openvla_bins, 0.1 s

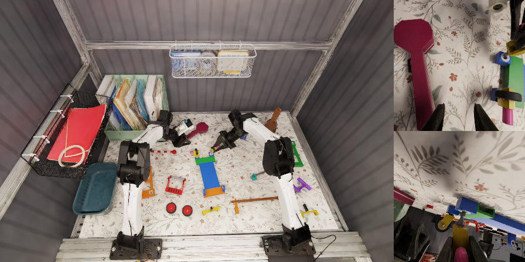R 103 91 993, -69 58 43, 50 81 -30, 17. L -53 51 1017, 66 27 70, 42 64 -65, 33. Camera 894, 0 -63 -78

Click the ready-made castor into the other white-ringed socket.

128 129 128 128 129 128 0 128 128 128 128 128 128 95
